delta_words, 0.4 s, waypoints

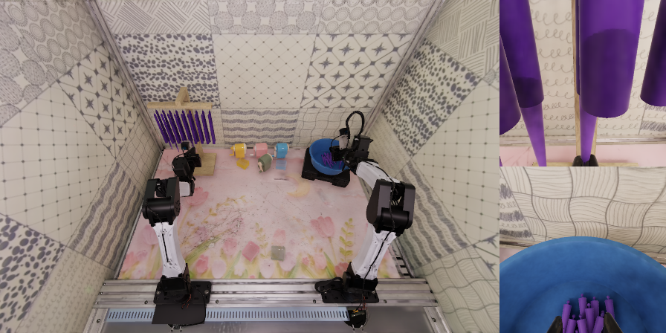R 416 714 701, -14 49 86, 99 0 17, 28. L -282 732 710, 2 2 100, 100 0 -2, 4. Camera 881, 0 77 63, 100 0 0

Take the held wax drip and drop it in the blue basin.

R left 66 up 40 near 42 ccw 4 tipleft 2 open 1 L right 2 down 15 near 17 tipaway 0 close 4
